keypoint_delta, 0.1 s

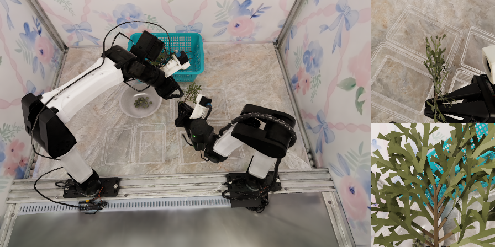R -12 702 447, -37 8 92, 73 64 24, 7. L -30 614 458, 61 78 15, 44 -17 -88, 58. Camera 838, 0 89 46, 100 0 0

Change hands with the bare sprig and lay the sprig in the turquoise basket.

R500500500505505501495496498 L514513509507494500502495508
